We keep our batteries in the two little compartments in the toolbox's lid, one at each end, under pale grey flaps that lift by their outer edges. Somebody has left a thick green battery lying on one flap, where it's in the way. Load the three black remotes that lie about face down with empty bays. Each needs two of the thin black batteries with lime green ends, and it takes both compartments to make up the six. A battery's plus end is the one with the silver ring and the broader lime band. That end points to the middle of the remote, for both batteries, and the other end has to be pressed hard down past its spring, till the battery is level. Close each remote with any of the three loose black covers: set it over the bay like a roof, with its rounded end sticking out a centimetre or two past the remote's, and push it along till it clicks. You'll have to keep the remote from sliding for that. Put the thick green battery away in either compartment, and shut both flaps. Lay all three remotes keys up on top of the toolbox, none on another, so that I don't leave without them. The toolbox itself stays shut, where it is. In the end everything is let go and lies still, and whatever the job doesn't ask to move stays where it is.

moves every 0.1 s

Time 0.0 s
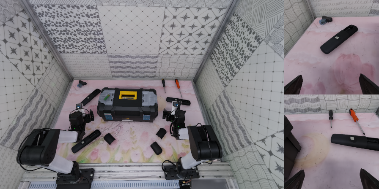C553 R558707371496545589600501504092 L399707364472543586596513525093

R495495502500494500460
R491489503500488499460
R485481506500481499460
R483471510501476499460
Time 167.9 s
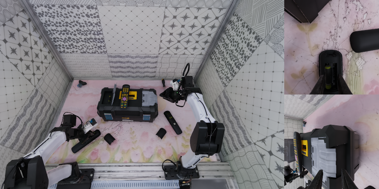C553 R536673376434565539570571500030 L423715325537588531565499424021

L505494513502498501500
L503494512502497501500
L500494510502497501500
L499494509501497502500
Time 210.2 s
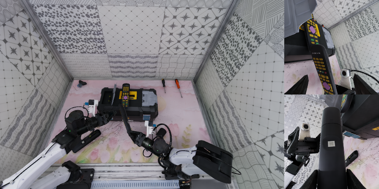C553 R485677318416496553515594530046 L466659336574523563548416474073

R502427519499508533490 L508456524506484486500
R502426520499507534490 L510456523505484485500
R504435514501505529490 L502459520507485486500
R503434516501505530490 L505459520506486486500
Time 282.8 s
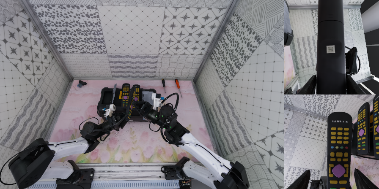C553 R494646341419509558525594521073 L487652330587474542479404483047

R502490502504502502500 L497481498505499494490
R501493501 L498488498504499496490
R500496500 L499494498
L499497499
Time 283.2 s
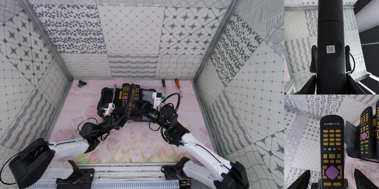C553 R494644342420506560524594523073 L487648329585468542475406478047

hold
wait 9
R495501504
R490501508
R488501512500501499500
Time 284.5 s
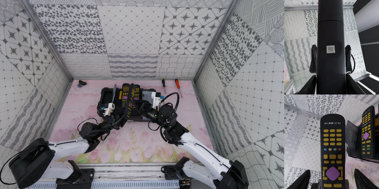C553 R492644343420506559524594523073 L487648329585468542475406478047

R489502512
R492501510
R493500509
R492500509501502501500
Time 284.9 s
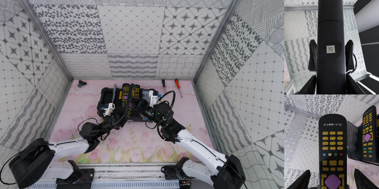C553 R490644345420507560525594523073 L487648329585468542475406479047

R492500509
R492500509
R494499509
R496499507
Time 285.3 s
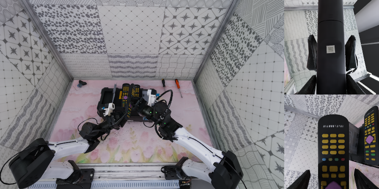C553 R487644347421506561525594523073 L487648329585468542475406478047

R498500504
R498501503
R498501503
R498502503
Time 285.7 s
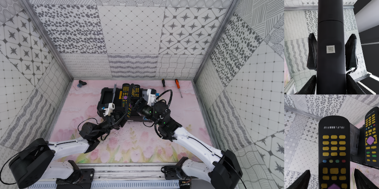C553 R487644347421506561525594524073 L487648329585468542475406478047

R499501502
hold
hold
R500500500500501500460
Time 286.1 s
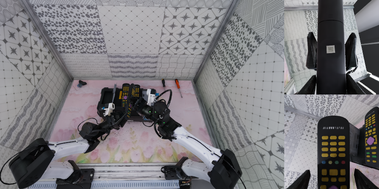C553 R487644348421506561525594524064 L487648329585468542475406478047

R500500500500501500460
R500501500500501500475
R500500499500500500481
R500500499500500500481
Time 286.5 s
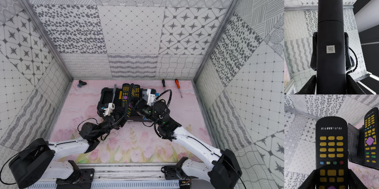C553 R487644348421506562526594523049 L487648329585468542475406478047

R500500499500500500481
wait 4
L500501500499501500524
L500501500499501500524
L501501500499500500519
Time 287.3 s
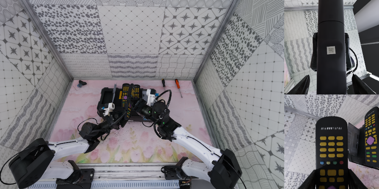C553 R486644348421506562526594523049 L487648329585468542475406478069

hold
hold
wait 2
L487506495
L474511490
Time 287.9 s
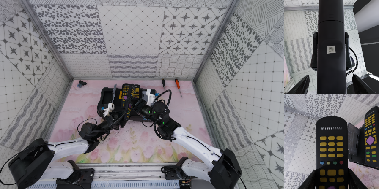C553 R486644348421506561526594523049 L485649328585468542475405478070

L471512488
R512500501498501494490 L473508492500500506500
R523500502497502488490 L478505493500500512500
R528502507496502481490 L481506501499500520500
